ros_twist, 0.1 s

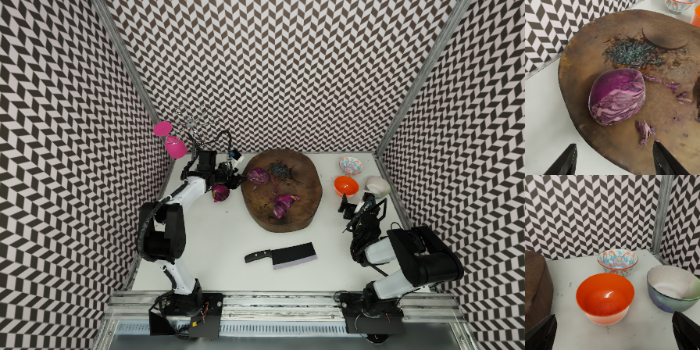R 356 -315 137, 97 -20 -10, -20 -98 -2, 94. L 460 162 168, 53 -62 -58, -75 -66 2, 62. Camera -112 46 882, 62 2 -78, 1 -100 -2

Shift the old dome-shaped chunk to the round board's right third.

right_twist: {linear: {x: 0.000, y: 0.000, z: 0.000}, angular: {x: 0.00, y: 0.00, z: 0.00}}
right_gripper: {position: 0.094}
left_twist: {linear: {x: 0.002, y: -0.003, z: -0.001}, angular: {x: -0.04, y: 0.01, z: 0.00}}
left_gripper: {position: 0.062}
